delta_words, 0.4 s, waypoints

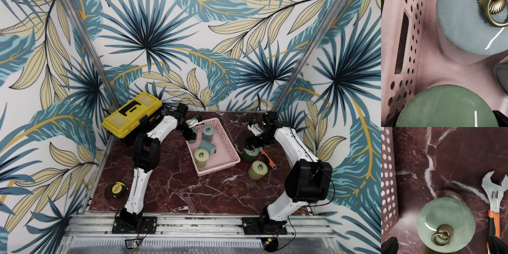R 365 749 464, -9 97 24, 95 1 31, 89. L 21 808 585, 47 86 20, 40 -1 -92, 89. Camera 880, 1 79 62, 100 -2 0

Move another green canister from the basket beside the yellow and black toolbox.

R open 1 L right 1 near 1 ccw 1 open 1
